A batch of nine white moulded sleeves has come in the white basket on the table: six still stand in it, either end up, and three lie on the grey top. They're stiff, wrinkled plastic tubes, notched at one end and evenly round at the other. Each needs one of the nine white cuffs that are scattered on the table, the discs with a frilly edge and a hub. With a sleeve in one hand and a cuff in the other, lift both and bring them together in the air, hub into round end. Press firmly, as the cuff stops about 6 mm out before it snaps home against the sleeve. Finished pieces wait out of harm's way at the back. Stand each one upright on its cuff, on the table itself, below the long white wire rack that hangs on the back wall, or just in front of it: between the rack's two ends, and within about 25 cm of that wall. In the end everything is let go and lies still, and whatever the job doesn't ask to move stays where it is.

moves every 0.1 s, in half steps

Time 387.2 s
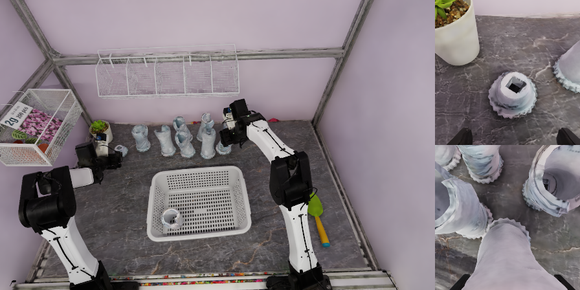C549 R511686415472586543591510539061 L384699407498556583600503501067

R535522521500514488490 L501504497
R537520520500514488490 L501502497
R540516519500514488490
R540512519501516490490 L501502497
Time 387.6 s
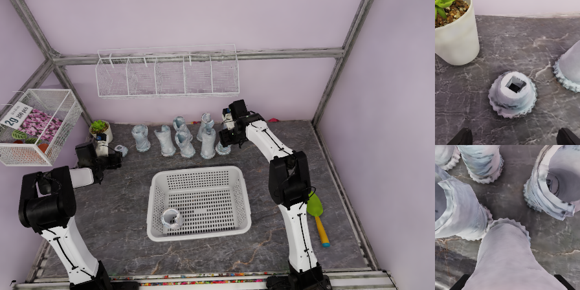C549 R510687415472586543591510540061 L384699407498556583600503501067

R541510516501516490490
R541512516500516488490
R537512513500514491490
R528510509498510492490
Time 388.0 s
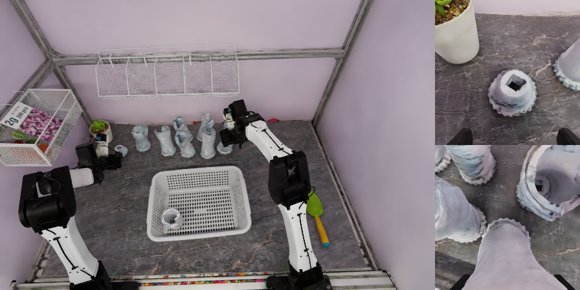C549 R512688417476586545593507537061 L384699407498556583600503501067

R522508506500508496490
R515502503
R508500498
R500500496
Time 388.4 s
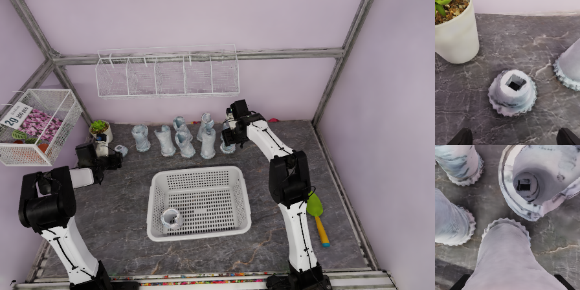C549 R515688418479586546594505534061 L384699407498556583600503501067

R499500494
R499502494
R499502494
R498498497
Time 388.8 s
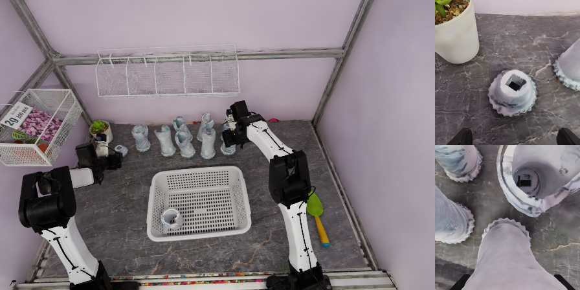C549 R515689417479587544594505534061 L384699407498556583600503501067

R497492499
R497488502
R497490502
R498490501
R497496502501498502490 L502516495487500498500
R496502505 L503534489476498498500
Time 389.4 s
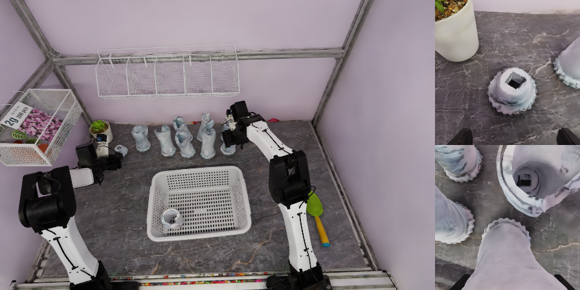C549 R515690417479587545594505534061 L384700406498558581600502501067

R496512505 L503542501460498498500
R497522506 L502540515452498500500
R498530504 L503530533450500501500
R499538498 L511530531447500500500
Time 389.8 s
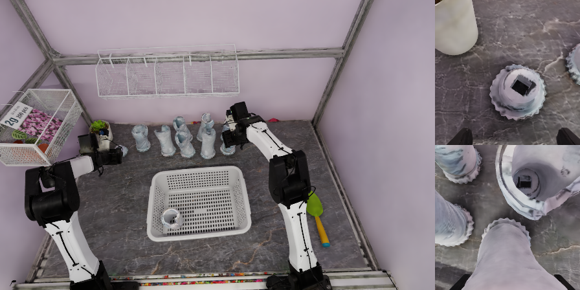C549 R515691418479587545594505534061 L382702411496571570600503503067

R499532498496500500490 L511528531457502501500
R499522498 L508526526468502500500
R498510501 L506526515477502499500
R498512501 L504524516487500501500
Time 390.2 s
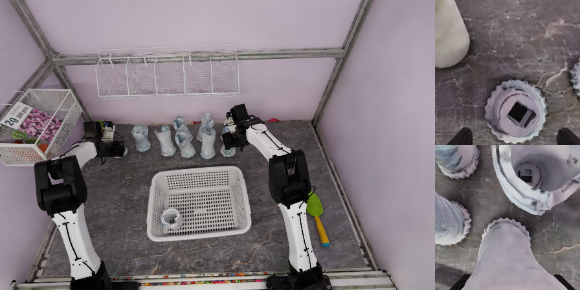C549 R515693417479587545594505534061 L383704418496580561600503502067

R497512499 L504520519494500501500
R497512499 L506516522498502501500
R499514498 L506510522
R499514498 L506510519
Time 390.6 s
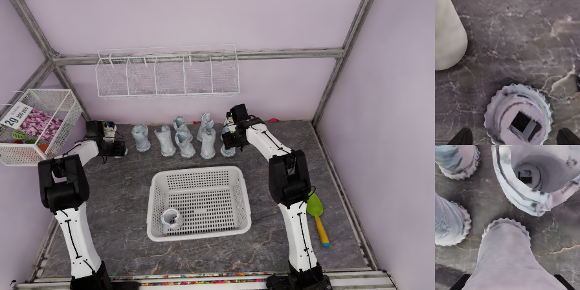C549 R515693417479587545594505534061 L382706419496580559600504502067

R499514498 L505510518
R499512498 L505514518
R499512498 L507514517
R499510498 L506514515
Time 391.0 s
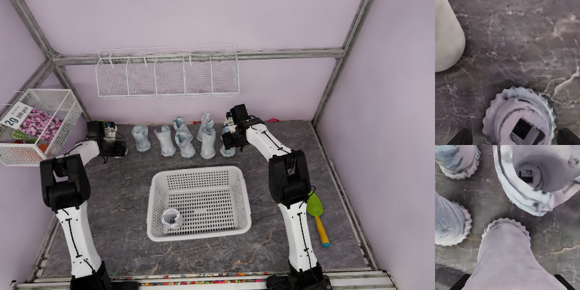C549 R515693417479587545594506534061 L382708420496581559600504502067

R500510500 L508512514
R500510500497500499524 L506506515
R500510500497500499524 L507502517
R500508500497500499521 L505500518
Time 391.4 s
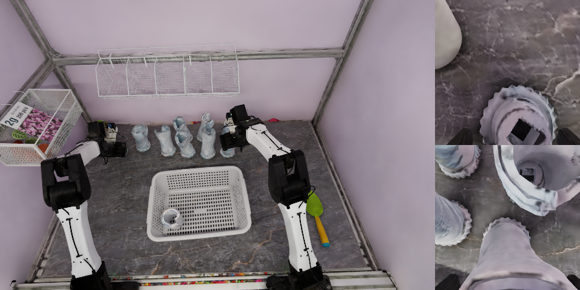C549 R515694417478587544594506534083 L382709420496581558600504502067

R502504499 L505500518
L504500516
L504498516
L505498513
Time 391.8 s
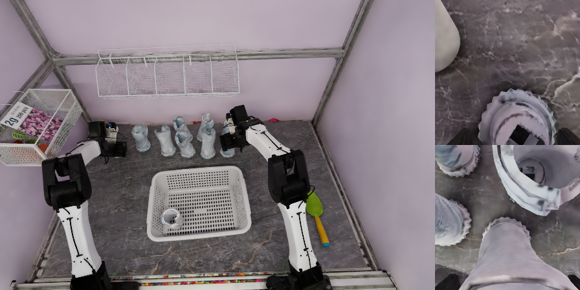C549 R515695417478587544594506534083 L383709421496581558600504501067

L503498510
L500498504
hold
hold
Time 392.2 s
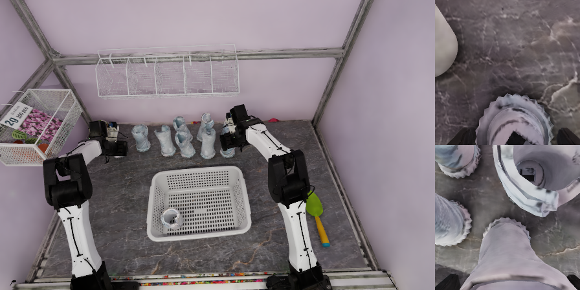C549 R515694417479587544594506534083 L383709422496580559600504501067

hold
hold
hold
hold
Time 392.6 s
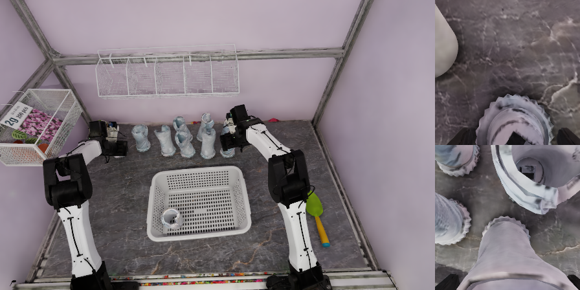C549 R515695417479588543594506534083 L383709422496580559600504501067

L499502498500500500460
L499500498500500500460
L500502500500500500460
L499502498500500500462
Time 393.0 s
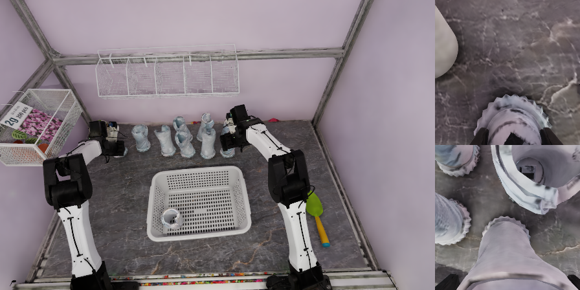C549 R515695417479588543594506534083 L383709422496580560600504501039

L499502498500500500462
L499502498500500500462
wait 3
L501502497
L502504496
L501502497
hold
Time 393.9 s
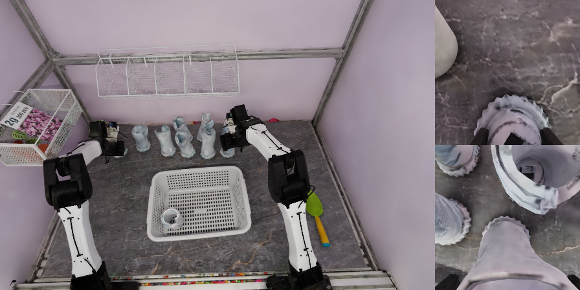C549 R515695417479588543594506534083 L383709422496580560600504501039

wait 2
R505490488499500498500 L501488490499496498490
R510480476496498498500 L504476482497492499490
R518444458 L513448458498478497490
R525404442498500501500 L523418434500464496490
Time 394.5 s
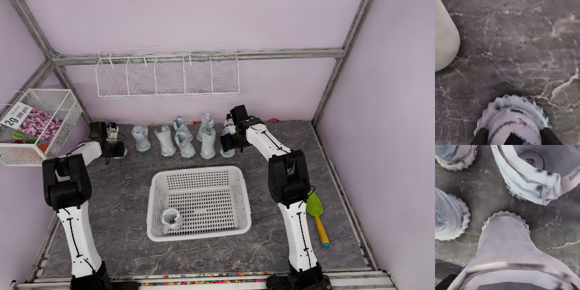C549 R516694415480589541594506533083 L384709419494581558600504505039

R520364445510502510500 L548398418502452492490
R511338459523504521500 L563378421508446491490
R502360471526506526500 L566386435511448487490
R496396484526508529500 L560406440509452483490
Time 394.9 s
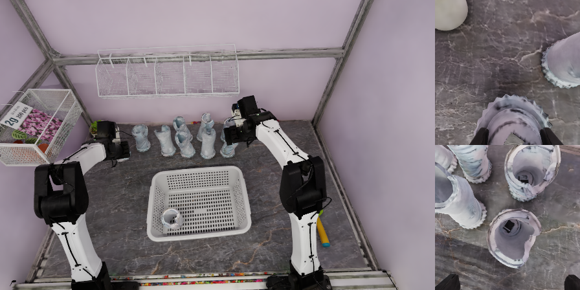C549 R518674409474583549594511532083 L395695407486581557597500524039

R491426492524508530500 L549430440504454482490
R491448496518506524500 L530454448501464486490
R493440495522508527500 L535454448500468484490
R493424495526508529500 L546446447502470483490
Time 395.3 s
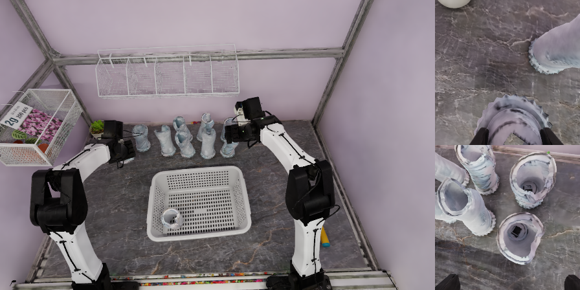C549 R517671408468577555594519529083 L402691401483582554592493538039

R496414489529510532500 L558436444503470480490
R494416494529508527500 L550438454504476482490
R494418494530506529500 L550442454503478480490
R493422492528506530500 L550448451499478478490
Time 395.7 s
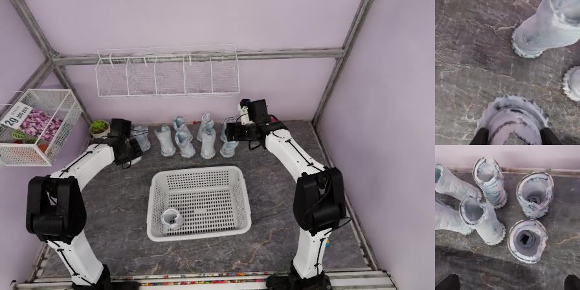C549 R517664407462568563592527527083 L412684396486583554588485545039

R492424486528506533500 L562446447497478474490
R494426490525506527500 L553450456498482480490
R489422485524502530500 L556442461498486476490
R487422482525500532500 L561436465499488470490
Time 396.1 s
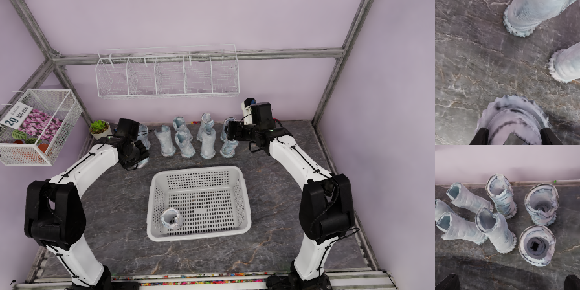C549 R516658405456558568589536526083 L421682390491586550583479551039

R486424471524498535500 L573426466500488463490
R489434476520498528500 L559432471501492469490
R489428476522496531500 L564432471500492468490
R487428473523494533500 L567432469499492466490
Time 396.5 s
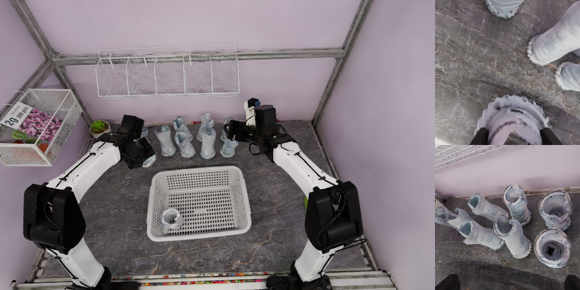C549 R515654402449549571584546529083 L430677387501587549578469554039

R486430464521494537500 L577430466497490463490
R485424461523492540506 L586422461497494458490
R484418459524492542506 L586420458496494456490
R485422461523492540500 L578424458493496460490
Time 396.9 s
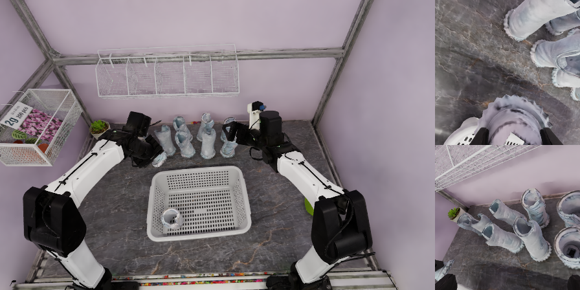C549 R513649397440536572575558533088 L443671383515587546572458556039

R481426451518490545500 L579426453489500456490
R477430444516486548500 L580426450484504452490
R482442453513488539500 L556438457487504461490
R478440448512484541500 L558436456485506461490
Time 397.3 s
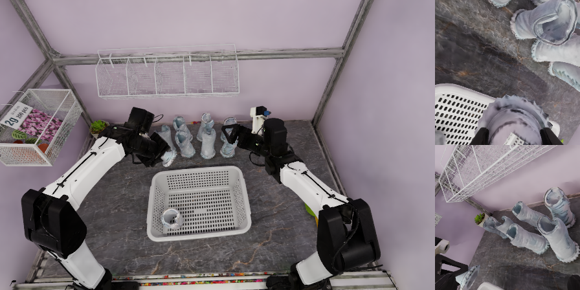C549 R510645391432523570561571536088 L453665380531586541564449558039

R471440441510482545500 L563436453482506455490
R469446428506480552500 L574426451479508450490
R468444424506480554500 L579426448477510447490
R465446421504478555500 L581430447474510446490
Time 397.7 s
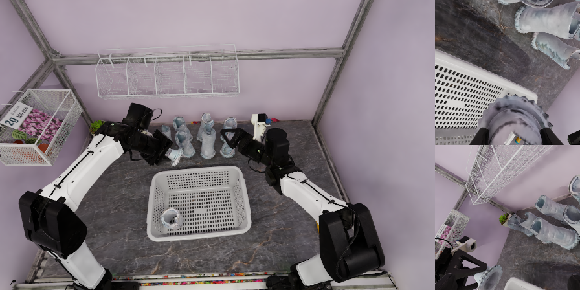C549 R507645384424510565542583536088 L462658375550580533555441560039

R464450419499478556500 L581434447473512444490
R465458419494480554500 L582436449471512445490
R465462419491480553500 L581434452471512445490
R467464418491480553500 L578434456475512448490
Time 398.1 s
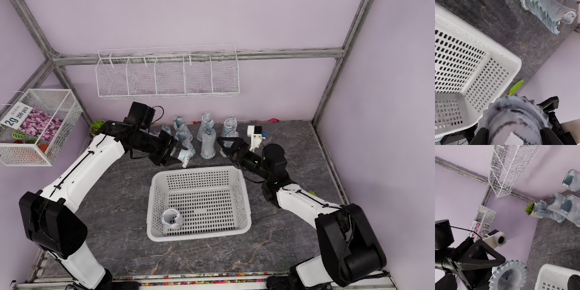C549 R501646375418498557518594530088 L472652370569570521543438565039

R471462420490480552500 L572440461477512451490
R483462441498486540500 L552452470484508463490
R486468451496490534500 L535468476486506476490
R489480456497492527500 L522480478488504484490
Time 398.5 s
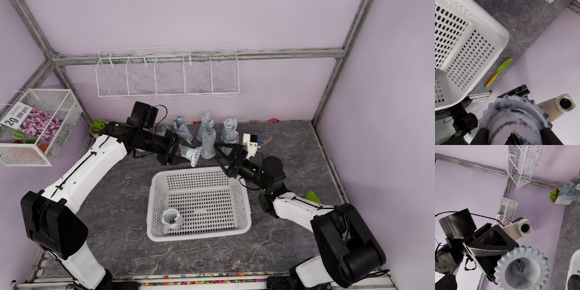C549 R497643366415486551499597524088 L479648367579560515536436568039

R487496457495492524500 L516484479491504489490
R490502462493494520500 L514488480492504491490
R497494474497498515500 L511486482493504492490
R500492479501500511500 L509484483496504493490
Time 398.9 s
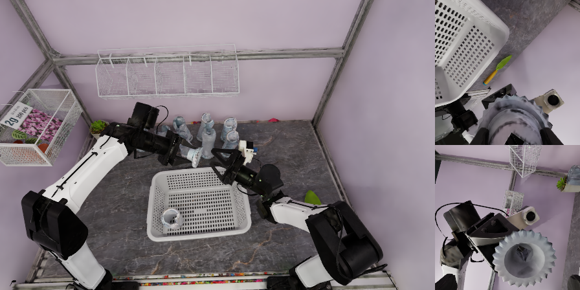C549 R494645362414483548491598519088 L480648367580559514535437569039

R500496484502500508500 L507484484496504493490
R499506482 L507484484496504493490
R496512481499500503500 L507486484497502495490
R496512481500500500500 L505488488
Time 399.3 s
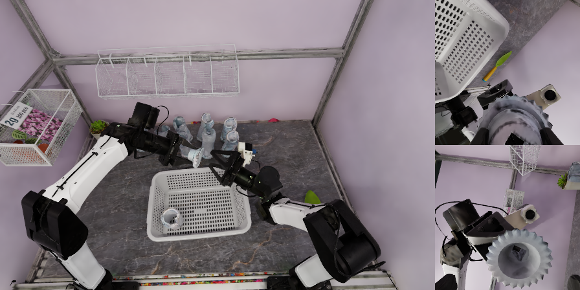C549 R493647361414483548490598517088 L481647366581558512535437569039

R499506482 L502490492
R501504486 L497490495
R503502489 L498490497
R503500489 L496492498
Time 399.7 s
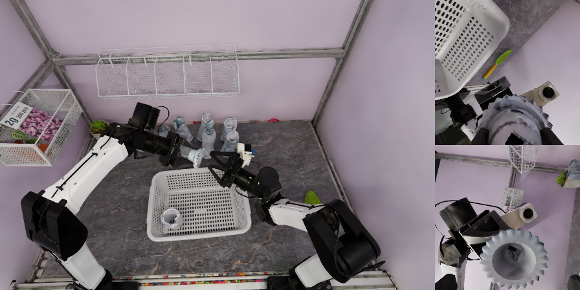C549 R493647361414483547490598516088 L481646365581557511534437570039

R503500489 L497494499
R503500489
R504496491
R503492494
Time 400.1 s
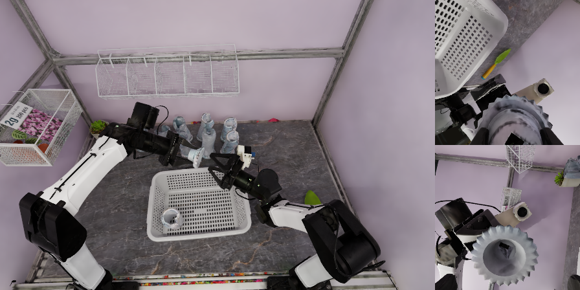C549 R493649360414484548490598515088 L481646365582557512534437569039

R504488495506500503500
R502488496
R502490496
R501496497
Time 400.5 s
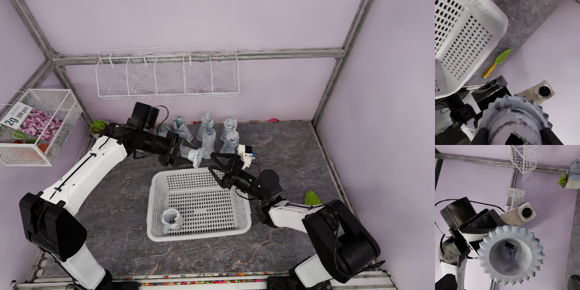C549 R493647360414481548489598518088 L481646365582557512534437569039

hold
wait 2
R492502502498500497500
R484502504497500495500
R471500510496500493500
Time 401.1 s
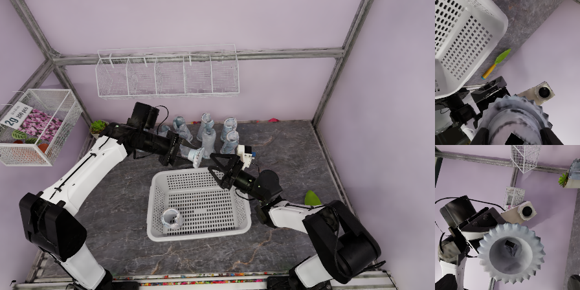C549 R492648359414482547490598518088 L481646365582557512534437569039

R464498518497500495500
R467492523
R471500526
R474510526494504497500
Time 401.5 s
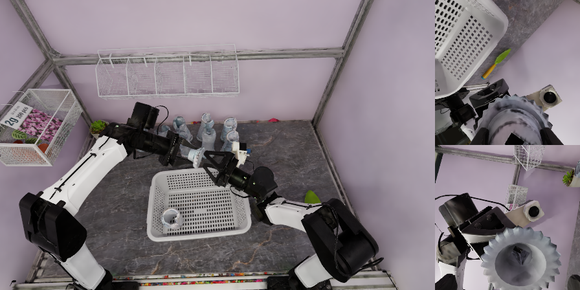C549 R488645360413481546490597520088 L481646365582557512534437569039

R474512526494502497500
R475508525494502497500
R479506523494502497500
R477506520
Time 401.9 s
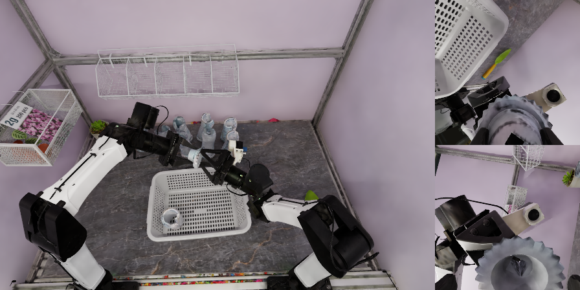C549 R486644362413482546490598520088 L481646365582557512534437569039

R477506520496502498500
R480510518
R487512517
R490510515
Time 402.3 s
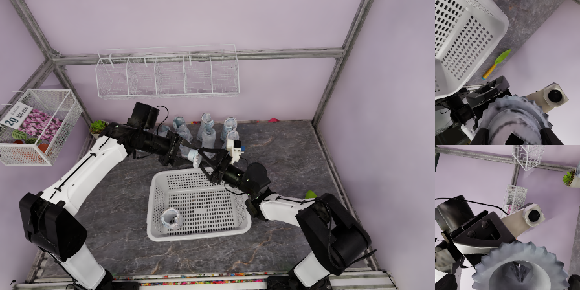C549 R484644362413482546490598520088 L481646365581557512534437569039

R492508514
R492508514496500498460
R493508511496500498460
R494500506497500499460
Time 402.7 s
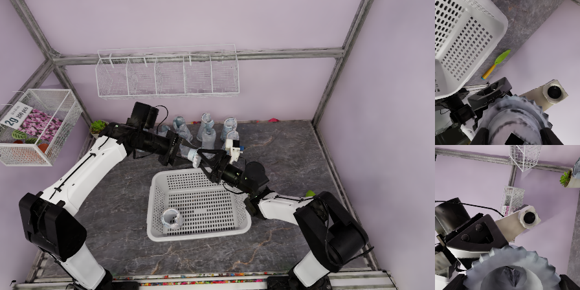C549 R483646363413483547491598518070 L481646365581557512534437569039

R498498504498500501460
R498498504498500501460
R499498503500500500460
L503502498
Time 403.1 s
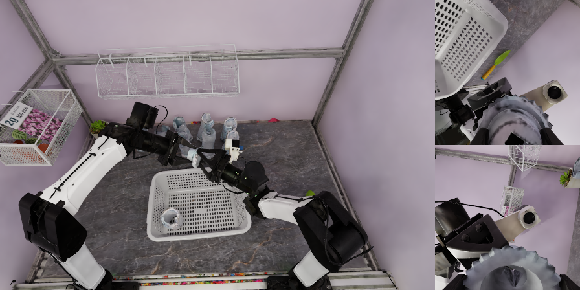C549 R483646364413484547491598518070 L480646365581557513534437570039

L502502496
L502502496
L502502496
L502502496
L502502496
L502502496
L502500496
L502500496
L502502496
L502500496
L502500496
L502500496
L503502494497504499528
L502504492497504499528
L488500484496506500525
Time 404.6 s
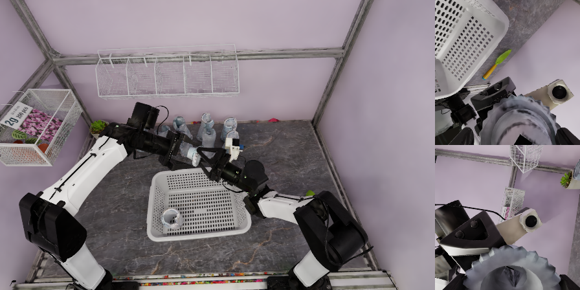C549 R483645364413483547491598518070 L481646364581557512535437569065

R500506496 L470496483495504503500
R500506496 L443484477497498506524
R501504497 L420472472499492510524
R501504497 L421462478502490508513
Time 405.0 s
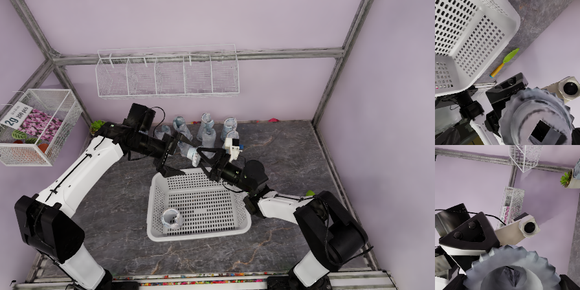C549 R483645364413483547491598518070 L476646361579560509538439570088

R501504497 L416462474514482517500
R501504497 L419472466520474528500
R501504497 L423494458521474541500
R501504497 L428510458520476548500
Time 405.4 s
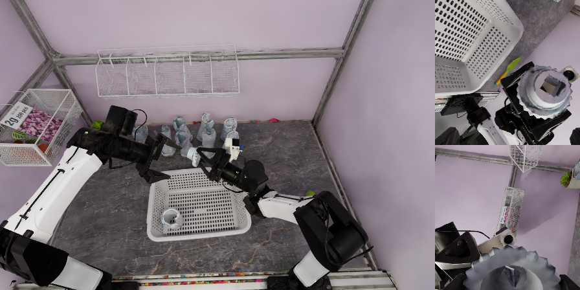C549 R483645364413483547491598518070 L466640353572566521540436566088

R501504497 L441528465517480555500
R501504497 L447546468514482557500
R499506498 L449550476512484558500
R499504498 L450550480514486557500
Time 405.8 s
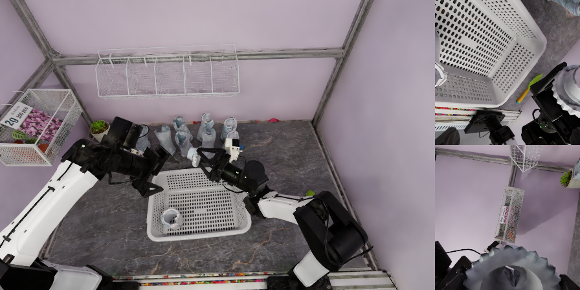C549 R483645364413483547491598518070 L464646344554580526553443563088

L453548485515488558500
L455548486516488557500
L456546488516488557500
L456546488518488556500
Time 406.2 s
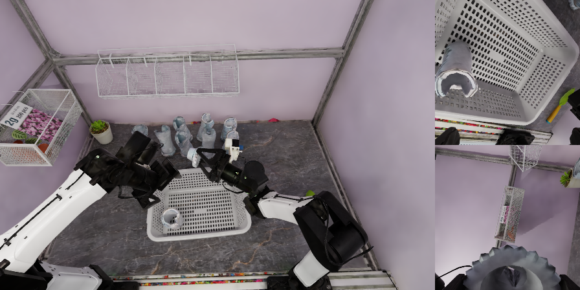C549 R483645364413483546491598518070 L463654338534590528569456557088

L457544490517488555500
L461546492519488554500
L462546494519488554500
L465550495519488554500
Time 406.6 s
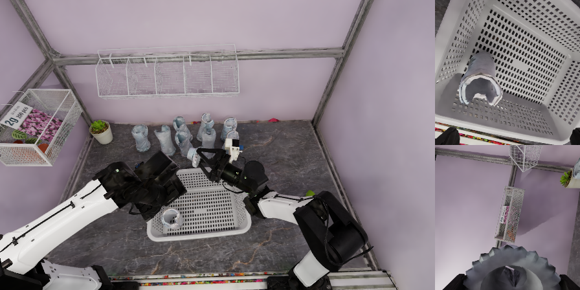C549 R483645364413483547491598518070 L463662332514593533581470551088

L468556495517488555500
L469556499516488553500
L467538507516488541500
L466528510515488535500
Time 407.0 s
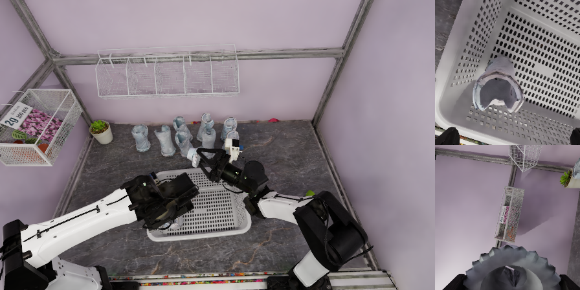C549 R483645364413483547491598518070 L463670328496593536587485547088

L467520512515488531500
L473522509512490530500
L474522508511492528500
L474516510512492525500
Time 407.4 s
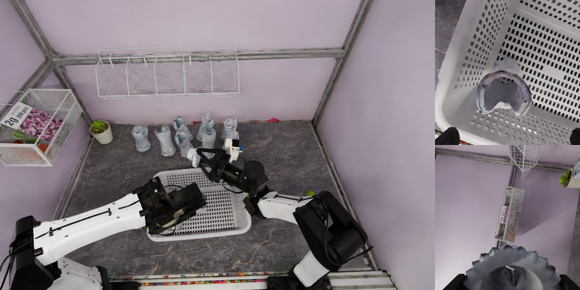C549 R483645364413483547491598518070 L463674326489592538589492545088

L474512510510492522500
L476510511509492520500
L475512509506492519500
L477512508505494518500
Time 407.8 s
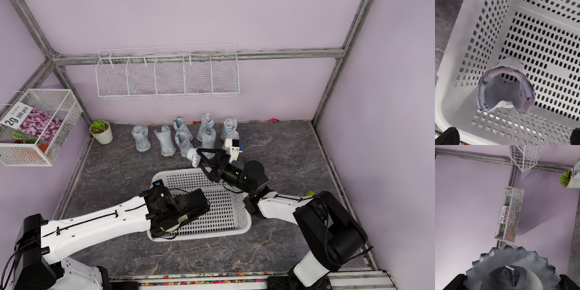C549 R483645364413483547491598518070 L464676325486591539590495544088

L475508512507492517500
L474502515508492514500
L475500517508490514500
L473500518508490514500
L473500518508490514500
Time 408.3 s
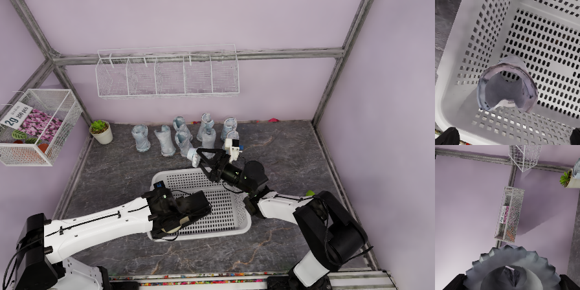C549 R483645364413483547491598518070 L464677324484591538590497543088

L473498518508490514500
L478496517508492509500
L485496513507494508500
L490496510504496502500
